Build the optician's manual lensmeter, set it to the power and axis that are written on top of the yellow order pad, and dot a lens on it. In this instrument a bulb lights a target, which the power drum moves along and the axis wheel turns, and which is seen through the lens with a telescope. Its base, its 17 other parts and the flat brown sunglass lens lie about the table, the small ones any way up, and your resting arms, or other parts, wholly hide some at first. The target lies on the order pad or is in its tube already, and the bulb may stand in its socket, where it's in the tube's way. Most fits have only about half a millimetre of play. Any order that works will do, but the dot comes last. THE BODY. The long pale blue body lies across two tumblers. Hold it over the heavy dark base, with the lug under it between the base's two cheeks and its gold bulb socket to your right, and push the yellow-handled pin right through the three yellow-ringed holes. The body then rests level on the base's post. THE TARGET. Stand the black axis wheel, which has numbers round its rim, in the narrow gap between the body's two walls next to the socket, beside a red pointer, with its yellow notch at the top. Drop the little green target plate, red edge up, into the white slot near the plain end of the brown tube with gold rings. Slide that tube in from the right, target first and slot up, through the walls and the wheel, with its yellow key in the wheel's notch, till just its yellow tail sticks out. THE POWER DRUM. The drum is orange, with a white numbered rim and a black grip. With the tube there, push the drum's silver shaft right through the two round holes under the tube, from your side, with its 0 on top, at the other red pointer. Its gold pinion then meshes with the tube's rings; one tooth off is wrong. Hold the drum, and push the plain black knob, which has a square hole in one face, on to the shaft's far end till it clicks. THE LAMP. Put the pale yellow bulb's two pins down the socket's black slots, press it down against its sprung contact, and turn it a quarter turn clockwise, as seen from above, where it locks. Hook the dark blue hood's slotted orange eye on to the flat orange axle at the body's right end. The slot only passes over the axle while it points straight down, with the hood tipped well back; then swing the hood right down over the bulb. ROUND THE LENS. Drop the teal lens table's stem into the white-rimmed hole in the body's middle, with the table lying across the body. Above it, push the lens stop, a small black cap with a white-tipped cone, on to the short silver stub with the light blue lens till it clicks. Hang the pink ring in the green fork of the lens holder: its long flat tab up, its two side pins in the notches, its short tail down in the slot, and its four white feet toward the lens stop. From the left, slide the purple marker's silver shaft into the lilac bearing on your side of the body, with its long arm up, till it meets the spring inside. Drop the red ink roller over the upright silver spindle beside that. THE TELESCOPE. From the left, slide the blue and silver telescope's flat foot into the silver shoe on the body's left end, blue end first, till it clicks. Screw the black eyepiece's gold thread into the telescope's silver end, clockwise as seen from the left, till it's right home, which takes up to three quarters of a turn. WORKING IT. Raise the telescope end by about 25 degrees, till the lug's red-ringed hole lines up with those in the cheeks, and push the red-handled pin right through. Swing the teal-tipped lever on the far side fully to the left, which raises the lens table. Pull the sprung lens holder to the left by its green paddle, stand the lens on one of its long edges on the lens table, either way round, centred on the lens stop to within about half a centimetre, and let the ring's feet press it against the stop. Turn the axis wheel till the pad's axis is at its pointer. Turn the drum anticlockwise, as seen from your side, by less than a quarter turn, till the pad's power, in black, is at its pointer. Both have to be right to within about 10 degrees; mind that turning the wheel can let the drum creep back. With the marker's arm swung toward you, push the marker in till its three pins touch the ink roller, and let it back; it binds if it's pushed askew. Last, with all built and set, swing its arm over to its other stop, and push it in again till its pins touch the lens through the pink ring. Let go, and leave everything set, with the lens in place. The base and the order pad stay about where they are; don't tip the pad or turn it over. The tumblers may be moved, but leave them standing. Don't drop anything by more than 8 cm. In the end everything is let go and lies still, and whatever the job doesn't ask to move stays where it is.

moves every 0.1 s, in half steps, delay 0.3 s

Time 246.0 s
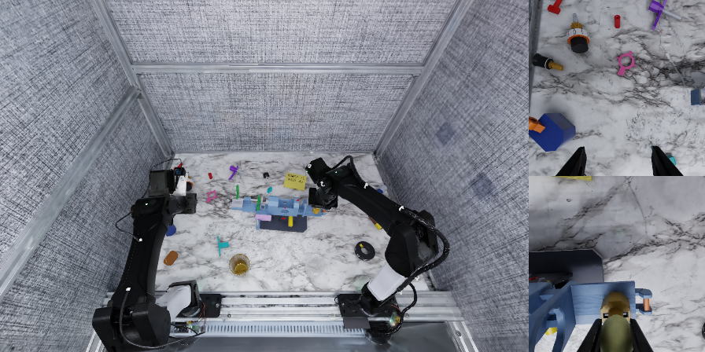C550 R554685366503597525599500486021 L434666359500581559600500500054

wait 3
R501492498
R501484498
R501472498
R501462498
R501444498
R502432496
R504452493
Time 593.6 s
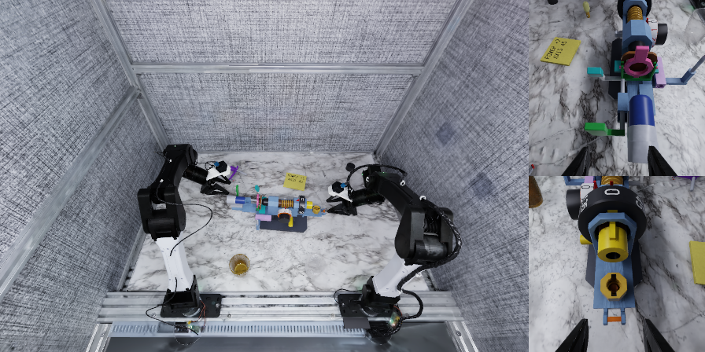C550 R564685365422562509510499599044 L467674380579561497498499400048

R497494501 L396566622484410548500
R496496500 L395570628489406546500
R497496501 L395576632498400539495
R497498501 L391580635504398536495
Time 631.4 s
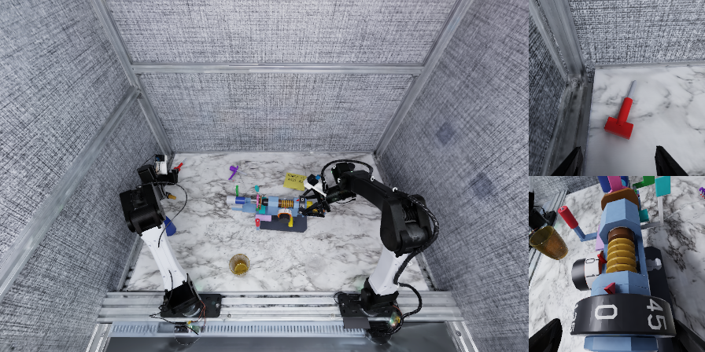C550 R538684366413549492506527596087 L387705431504540591600500496059

R499494511
R500494509
R501494507
R499494506
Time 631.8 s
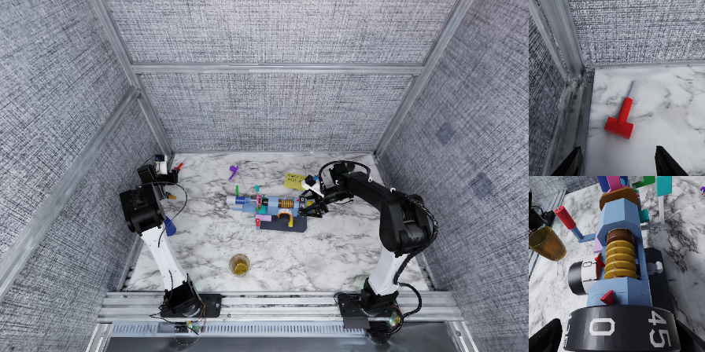C550 R537685366413549492506527596087 L387705431504540591600500496059

R499494506
R500498504
hold
hold
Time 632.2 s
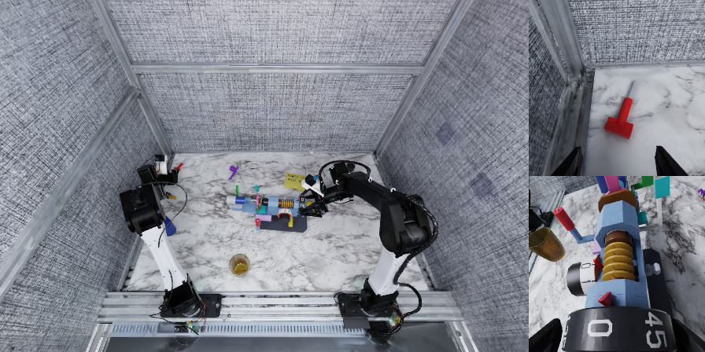C550 R537685366413549493507526596087 L387705431504540591600500496059

hold
hold
R501502498499500497473
R500500500499500497473
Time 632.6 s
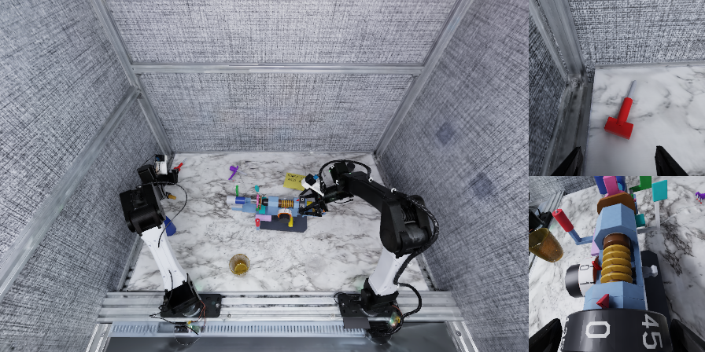C550 R537685367413549494507525597087 L387705431504540591600500496059

R500500500500500500485
R500500500500500500487
R500500500500500500487
R500500500500500500487
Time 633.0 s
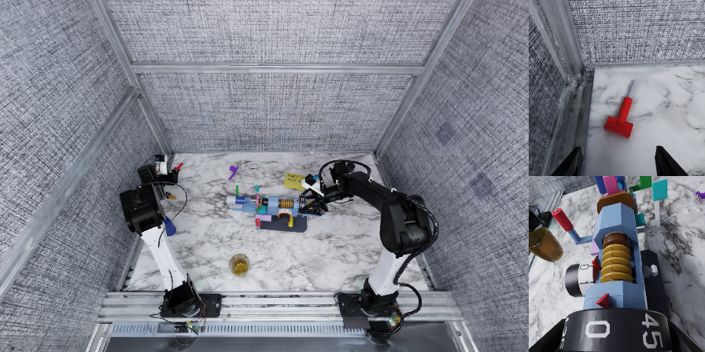C550 R537685367413549494507525597074 L387706431504540591600500496059

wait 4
R500500504512500499490
R499500511523500499490
R499500511530500498490
R501498512533500497490
R501498512533500497490
R501498512533502497490
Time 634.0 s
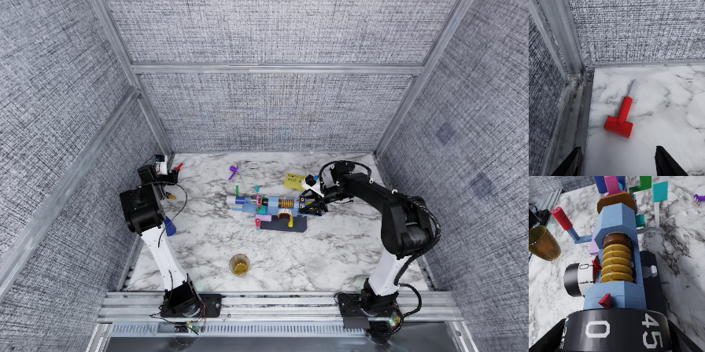C550 R537685367413549496507520598074 L387706431504541591600500496059

R499498511532502499490
R500498513534502500490
R500498513532500499490
R500496513532500499490
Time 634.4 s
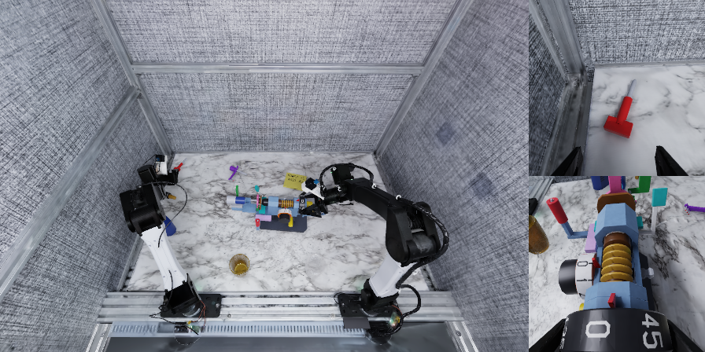C550 R537685367414551503507506600074 L387706431504541591600500496059

R500496513533500497490
R500496513535500498490
R500496513538500497490
R500496513538500497490
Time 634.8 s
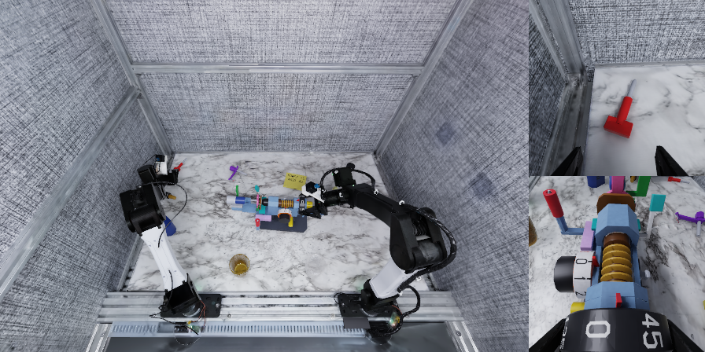C550 R537685367414550510508493599074 L387706431504541591600500496059

R500494513538500497490
R500494513537500499490
R500494513537500499490
R500494513539500498490
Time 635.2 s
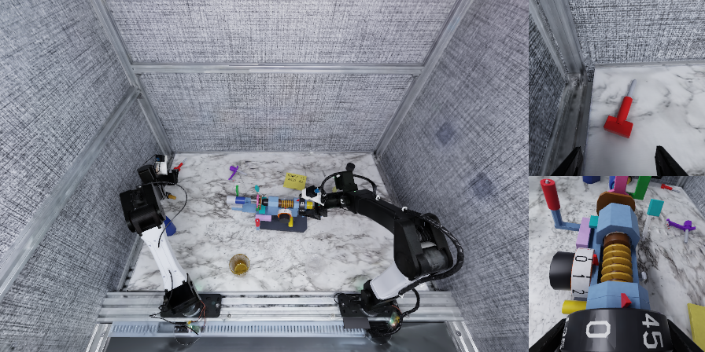C550 R537685367415549517508479598074 L387706431504541591600500496059

R500492513539500498490
R500492513539500498490
R502496510533500497490
R502500505530500498490
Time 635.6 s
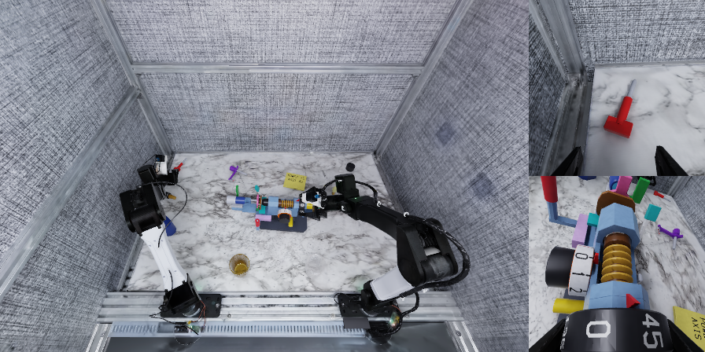C550 R537685367415547524508466594074 L387706431504541591600500496059

R502500505523500499490
R501500507517500498490
R501500507510500498490
R502500505508500497490
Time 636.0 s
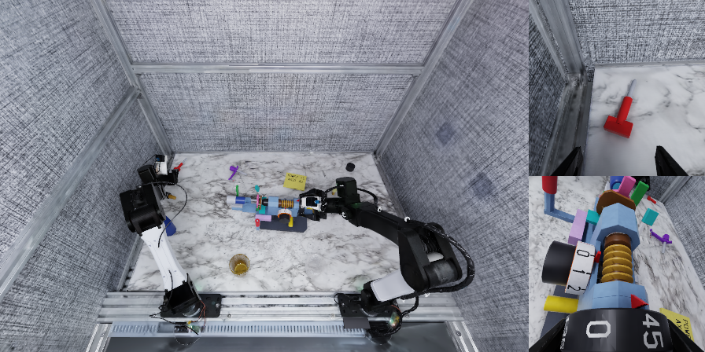C550 R537685366416544530507454588074 L387706431504541591600500496059

R500500504507500499490
R500500504507500499490
R500500504505500498490
R500500504
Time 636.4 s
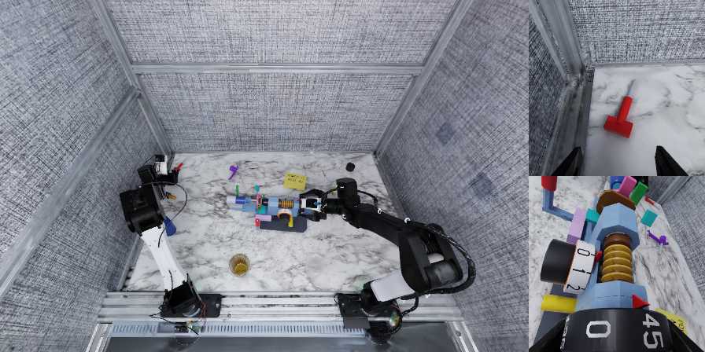C550 R537685366416544531507451587074 L387706431504541591600500496059

hold
hold
hold
hold
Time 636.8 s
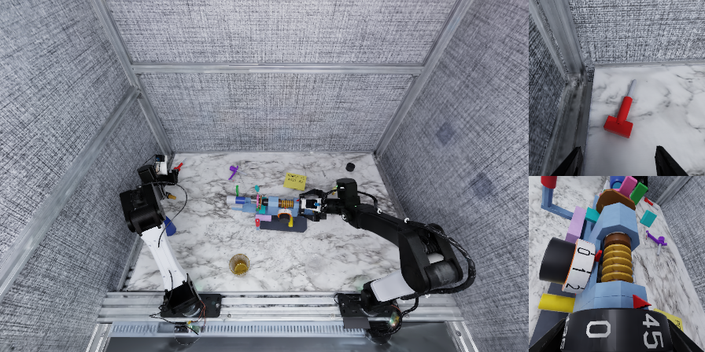C550 R537685367416543532507449586074 L387706431504541591600500496059

R501500503500500500515
R501500503500500500515
R499500502500500500512
hold
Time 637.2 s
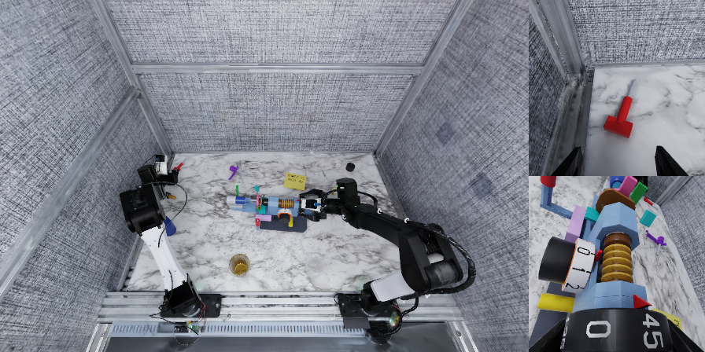C550 R537685367416543532507449586075 L387706431504541591600500496059

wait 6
R508494497 L504510513500504500500
R518492496 L508524529500506500500
R524488492 L509532543500508500500
R527484487 L513530549499510502500
R516480486 L514510539502510501500
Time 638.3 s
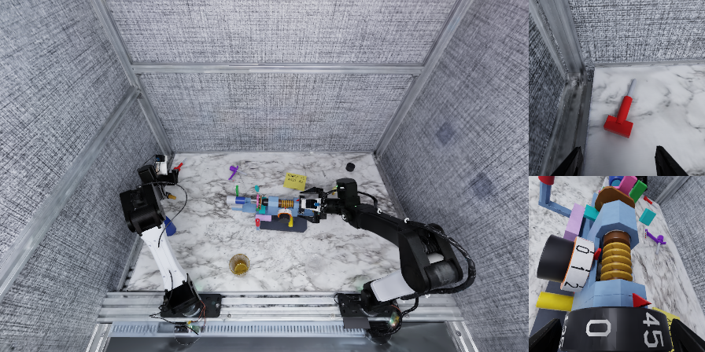C550 R537685367416544533507449585087 L387707431504541591600499496060

R513478484 L514498534504508502500
R515478483 L510498532505508503500
R523476483 L509498530505506503500
R523474483 L509500525504506502500
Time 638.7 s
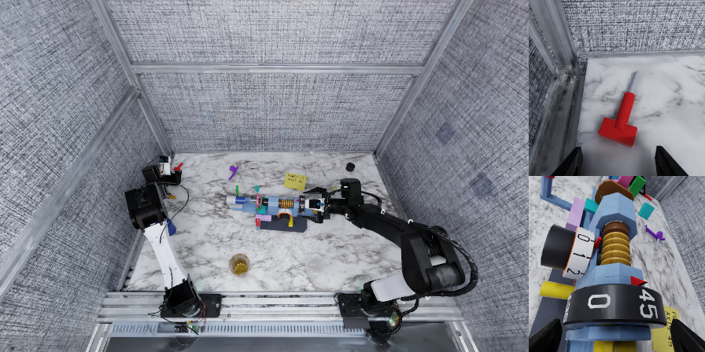C550 R540685367417545533507449586087 L387714436506543590600498494060

R519474481 L510496519504506502500
R516476481 L508488520505506503500
R515478483 L507488517505504503500
R515476485 L509490518504504502500
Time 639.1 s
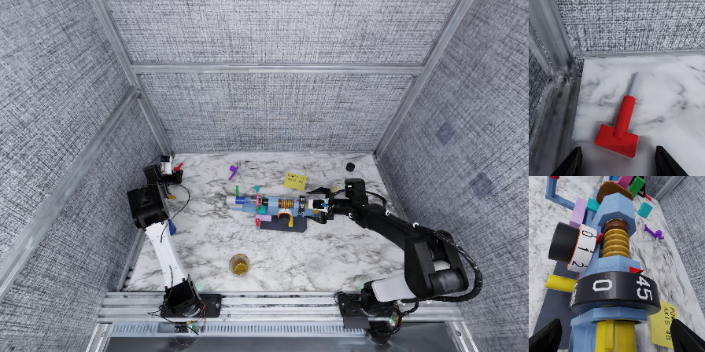C550 R544683366417545534507449586087 L388716438507543590600498493060

R515474485 L509492518504504502500
R511474488 L507490517504504502500
R506476489 L506492514504504502500
R502480492 L506490514
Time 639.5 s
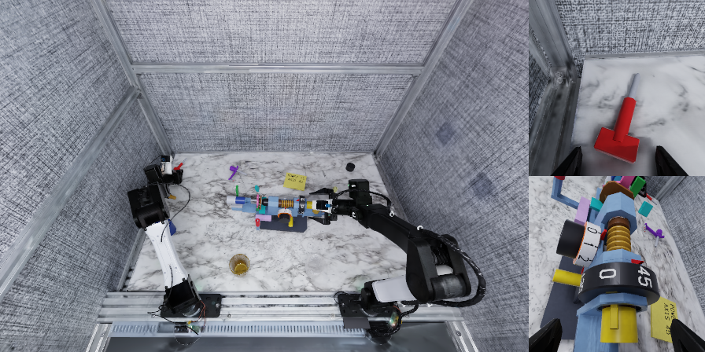C550 R546683364417545533507449586087 L388716439507543590600498493060

R500480491 L506490514
R501480494 L505492512
R501480494 L507490513
R500482496 L506492510
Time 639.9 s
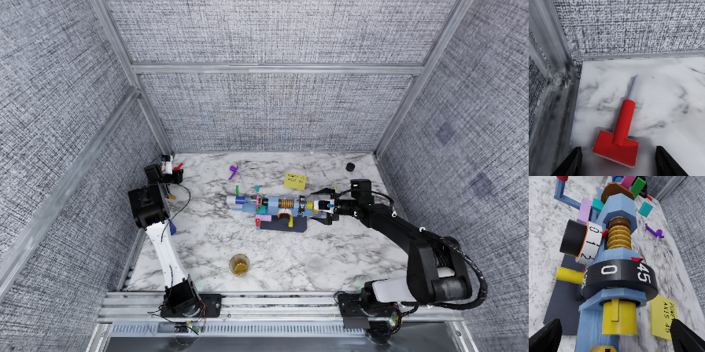C550 R547682364417545533506449586087 L388716440507543590600498493060

R500488496 L505492507
R499496497 L503494504
hold
hold
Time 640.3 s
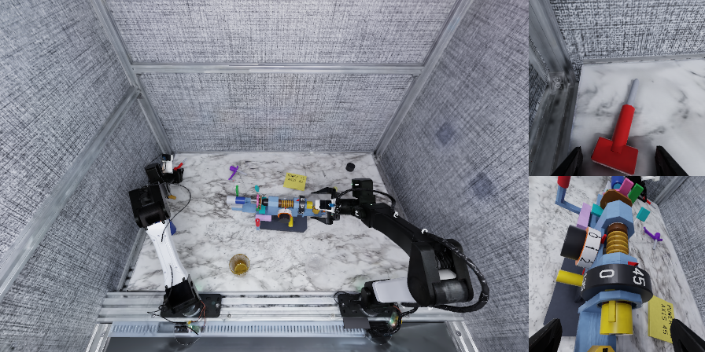C550 R547680363416544532506449586087 L388715441508542590600499492060

hold
hold
L501502498500502500494
L503502499500504500494
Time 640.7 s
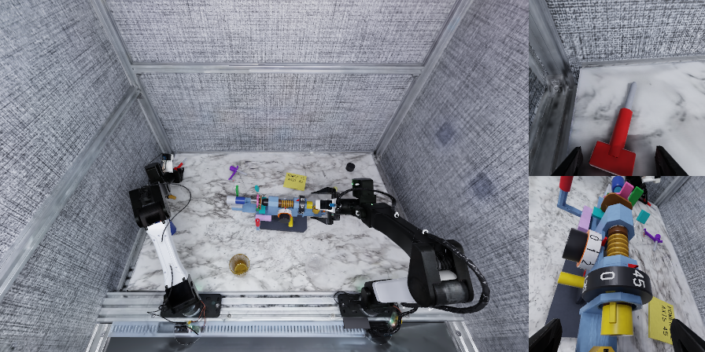C550 R547679363416543532506449586087 L389715441509541591600499491060

L504502497500506500491
L505502496500506500494
L505500496500506500492
L505500496500506500495
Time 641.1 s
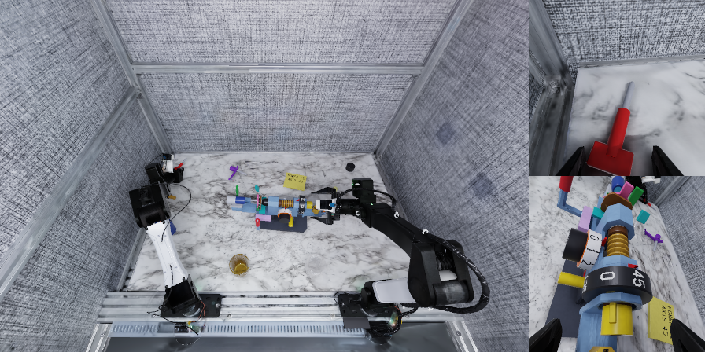C550 R547679363416543532506449586087 L389715441510541590599499490053

L505502496500506500492
L503502495500506500495
L500502496
L500502496
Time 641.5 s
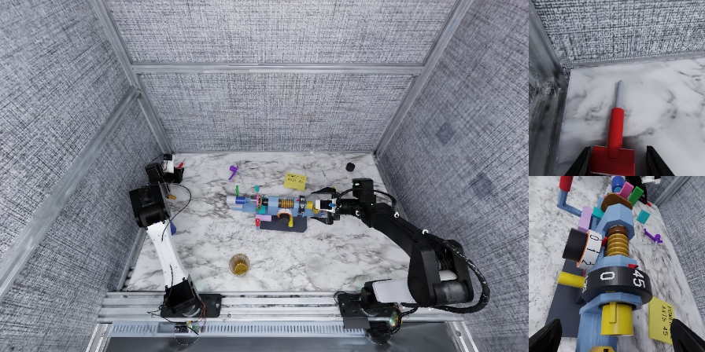C550 R547679363416543532506449586087 L391715441513541590599499486043

hold
L497500496
L495500497
L495502497
